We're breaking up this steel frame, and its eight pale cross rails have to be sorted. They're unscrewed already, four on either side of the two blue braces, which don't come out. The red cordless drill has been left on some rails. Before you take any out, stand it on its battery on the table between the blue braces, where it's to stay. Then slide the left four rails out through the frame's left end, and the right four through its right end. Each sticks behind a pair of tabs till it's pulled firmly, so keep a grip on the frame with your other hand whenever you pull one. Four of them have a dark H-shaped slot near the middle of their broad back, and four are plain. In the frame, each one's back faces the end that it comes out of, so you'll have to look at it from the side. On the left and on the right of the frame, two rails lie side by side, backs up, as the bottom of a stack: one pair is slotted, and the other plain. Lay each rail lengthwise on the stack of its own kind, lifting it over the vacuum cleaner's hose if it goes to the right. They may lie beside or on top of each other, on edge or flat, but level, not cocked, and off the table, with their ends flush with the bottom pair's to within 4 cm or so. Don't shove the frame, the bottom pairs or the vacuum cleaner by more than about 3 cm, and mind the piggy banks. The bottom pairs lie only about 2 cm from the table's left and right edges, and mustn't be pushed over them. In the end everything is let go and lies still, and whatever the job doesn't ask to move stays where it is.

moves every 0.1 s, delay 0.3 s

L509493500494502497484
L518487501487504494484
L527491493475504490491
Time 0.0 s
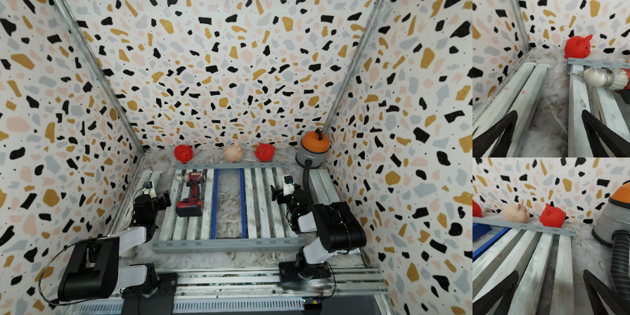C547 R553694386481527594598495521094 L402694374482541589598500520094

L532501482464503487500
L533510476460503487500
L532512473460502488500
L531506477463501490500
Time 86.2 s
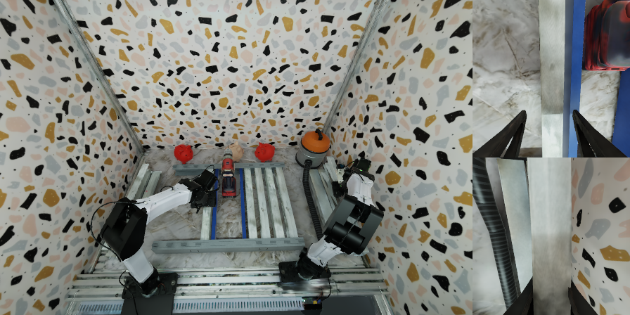C547 R619689370522593530597480491034 L462703365505595531600494503067

R457501490498488519490
R457504491498488519490
R457507492498488519490
R458508493498488519490
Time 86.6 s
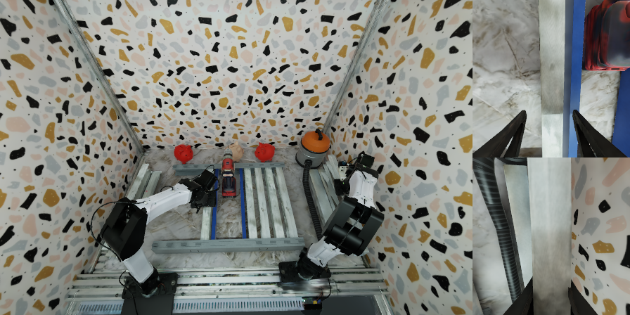C547 R619684369522593529598480491034 L462703365505595531600494503067

R459507494499488518490
R459507495499488518490
R459508495499488518490
R461508495499490518490
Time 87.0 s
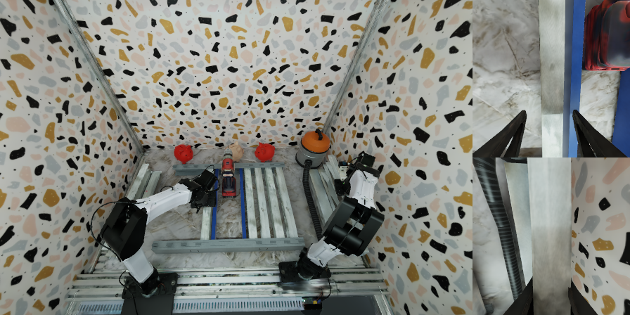C547 R618683368521594528598481491034 L462703365505595531600494503067

R465507496500492516490
R471506498501494515490
R476506500501495512490
R481506501501497510490
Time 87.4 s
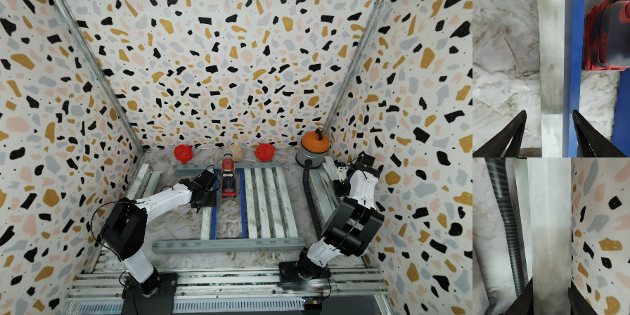C547 R615683367516595527599485496034 L462703365505595531600494503067

R486505501501498507490
R491503502501499505490
R496502502501500503490
R499500502
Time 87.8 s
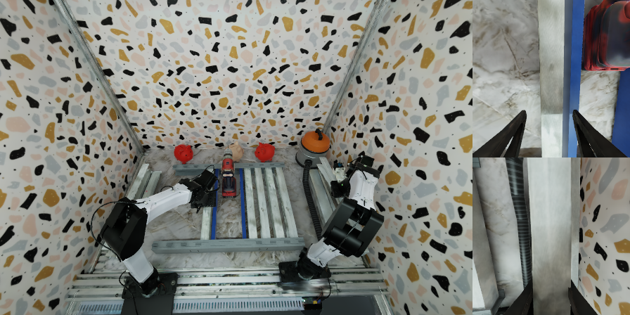C547 R610684366507596527600493500034 L462703365505595531600494503067

hold
hold
hold
hold
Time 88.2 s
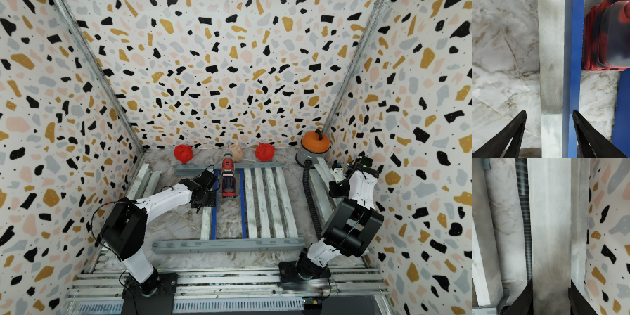C547 R608684366503596528600497501034 L462703365505595531600494503067

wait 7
R502514502504500498490
R502528503507499497490
R504535506509499495490
R509528514513499493490
R511518517513499493490
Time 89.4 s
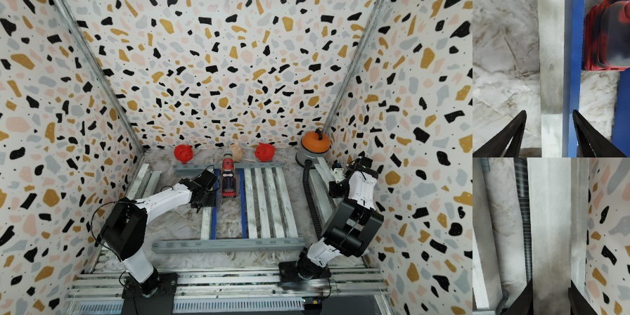C547 R608687366503596529600496500034 L462703365505595531600494503067

R510515515511499495490
R506512510507499497490
R503513505504499499490
R501512502
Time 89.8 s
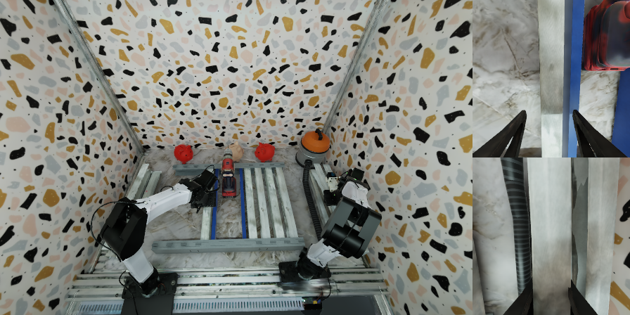C547 R608700366506594533600494500034 L462703365505595531600494503067

R500512500500499501490
R499510500
R500507500
R500505500
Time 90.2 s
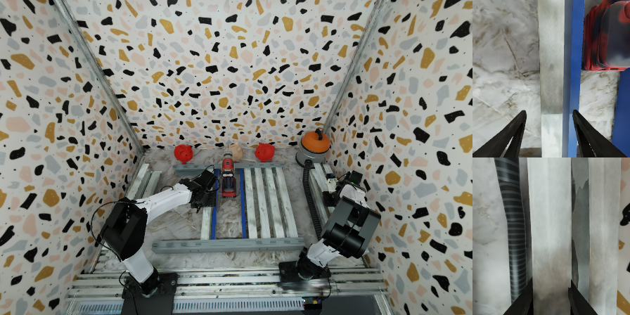C547 R609703367508593537600492500034 L462703365505595531600494503067

R500505500
R499505500
R499505500
R499504500
R499503499
hold
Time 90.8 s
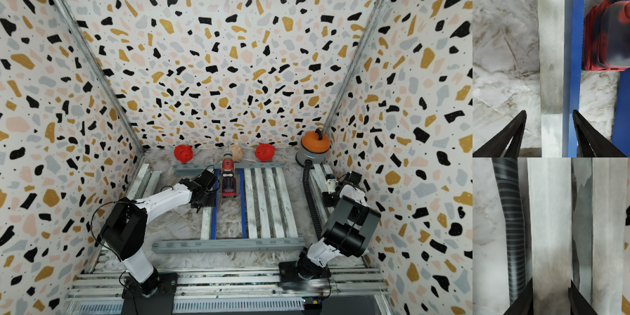C547 R609704367507593536600492500034 L462703365505595531600494503067

hold
hold
hold
R500500500500499500518
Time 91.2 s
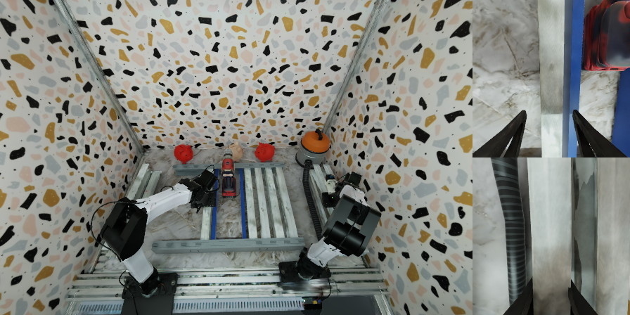C547 R608705367506593536600493500034 L462703365505595531600494503067

R500500500500499500518
R500500500500499500516
hold
R499501498
R499502498
R497503495497501502500
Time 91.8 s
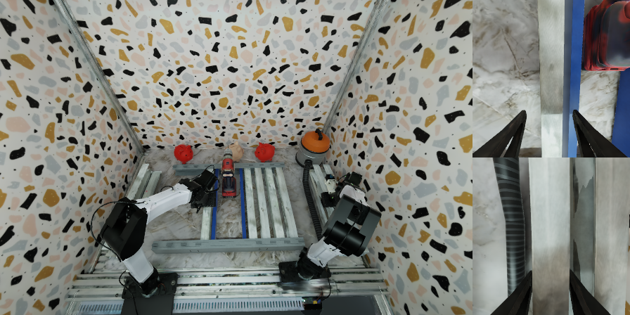C547 R609704368506592538600493502050 L462703365505595531600494503067

R495504492496501503500
R493490488495501503500
R493476486494501504500
R496459489497501502500
R501445494
R499447495502502498500
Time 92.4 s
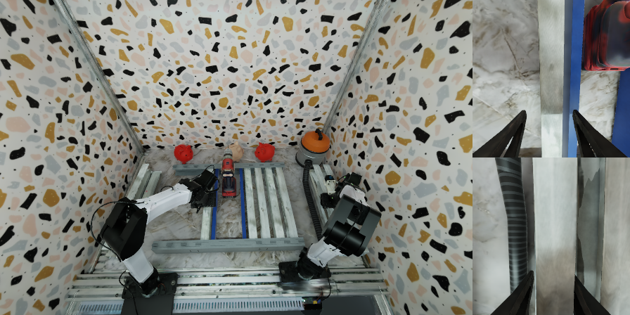C547 R607705366504594534600496502050 L462703365505595531600494503067

R494456494
R480473490499504500500
R469483489498505501500
R453491487497506501500
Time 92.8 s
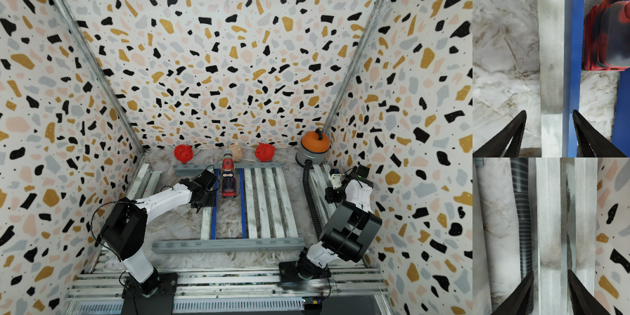C547 R608691366505593535600494501050 L462703365505595531600494503067

R442498482495508501500
R437503479494509502500
R438503479494510501500
R442502481495511501500
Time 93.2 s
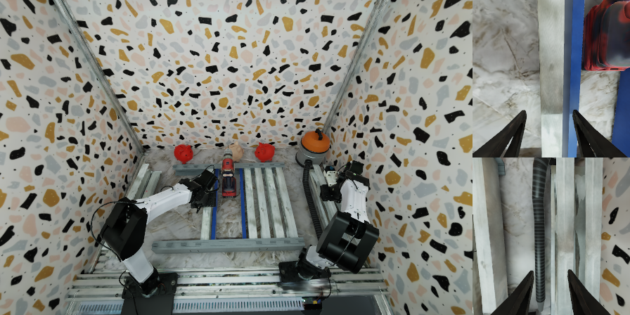C547 R597685364504593535600495501050 L462703365505595531600494503067

R443503482496512501500
R443503483497512501500
R443503485498512500500
R442504489499511501500
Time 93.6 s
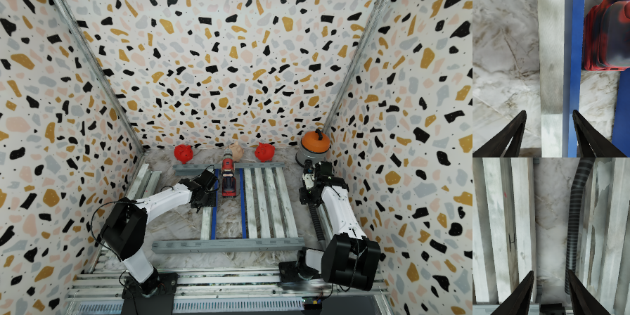C547 R573686360500595531600499504050 L462703365505595531600494503067

R442505493501511501500
R442510497501511502500
R440511503503510503500
R439511509506509504500
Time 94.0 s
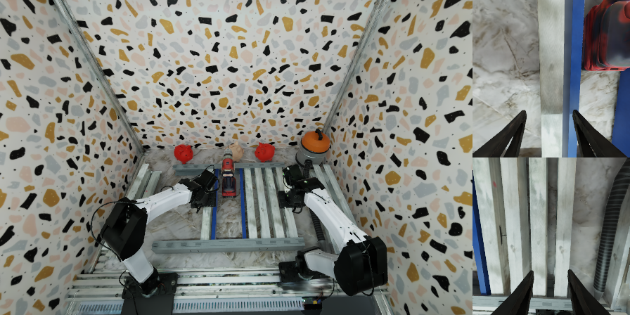C547 R550688355497596528600502506050 L462703365505595531600494503067

R436509513508508505500
R436508517510508506500
R438509518510507506500
R449508517509506505500
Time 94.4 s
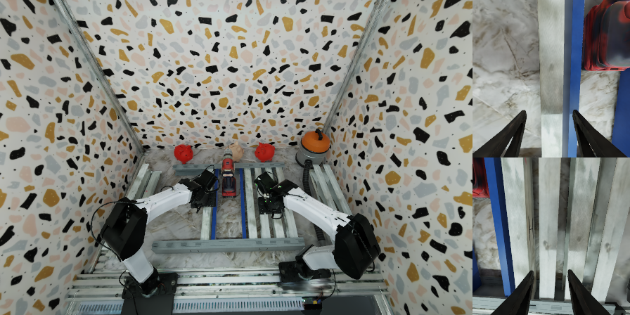C547 R529695352495597523600504506050 L462703365505595531600494503067

R457507515509505504500
R471502513508504502500
R481499511507503501500
R490495511506503500500
